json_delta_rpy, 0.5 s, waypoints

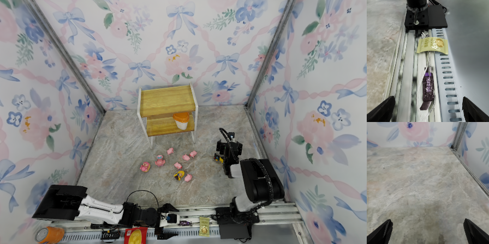R 375 -334 74, 88 -23 -41, -22 -97 7, 92. L -25 -9 45, -6 -82 -57, -100 6 1, 91. Camera -100 -71 892, 62 1 -78, -3 -100 -3

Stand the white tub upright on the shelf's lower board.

{"right": {"position": {"x": 0.1, "y": 0.0, "z": 0.1}}, "left": {"position": {"x": -1.8, "y": 7.5, "z": -7.5}, "rotation": {"roll": 0.7, "pitch": -0.2, "yaw": -0.8}, "grip": 1.00}}
